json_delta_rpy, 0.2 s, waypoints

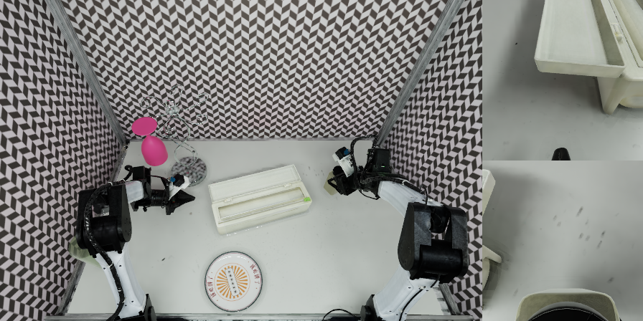R 449 -292 110, 59 37 -72, 52 -85 -1, 49. L 401 222 64, 24 -86 -45, -96 -28 2, 0. Camera -103 34 888, 64 1 -77, 0 -100 -1

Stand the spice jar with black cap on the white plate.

{"right": {"position": {"x": -7.5, "y": 1.2, "z": 0.1}, "rotation": {"roll": -0.3, "pitch": 0.3, "yaw": -0.3}, "grip": 0.46}, "left": {"position": {"x": 0.0, "y": -0.1, "z": 0.2}, "rotation": {"roll": -0.1, "pitch": 0.0, "yaw": 0.0}}}
